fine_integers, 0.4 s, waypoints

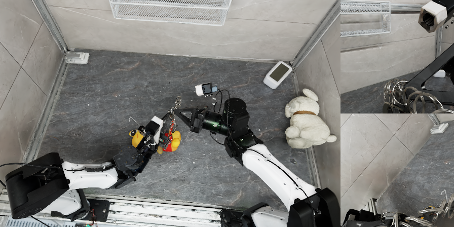R 299 -21 264, 30 94 -15, 65 -32 -69, 1. L 283 17 248, 88 -46 15, -45 -89 -8, 2. Camera -47 -12 924, 46 2 -89, 8 -100 1
29855,-2114,26367,-17385,-4284,-8092,100,28317,1706,24840,18035,-5151,21296,185

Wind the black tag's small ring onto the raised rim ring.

29929,-2021,25894,-16794,-2235,-5347,0,28306,1706,24923,18007,-5105,21322,0
